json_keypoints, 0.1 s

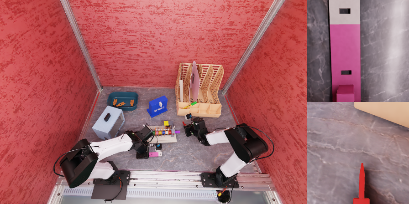R 339 -162 16, 67 28 -68, 38 -93 -1, 11. L 127 115 40, -2 -32 -95, -100 -6 5, 36. Camera -135 86 872, 63 0 -77, 2 -100 2
{"right": {"points": [258.2, -195.8, 97.8, 333.2, -147.5, 16.1, 345.1, -176.3, 15.8]}, "left": {"points": [130.2, 152.5, 154.0, 99.2, 112.8, 41.4, 155.5, 116.3, 38.9]}}

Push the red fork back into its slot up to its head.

{"right": {"points": [246.2, -194.1, 130.4, 321.4, -152.4, 45.8, 329.9, -175.5, 45.6]}, "left": {"points": [134.2, 145.8, 141.5, 108.7, 105.2, 28.4, 160.9, 108.9, 27.4]}}
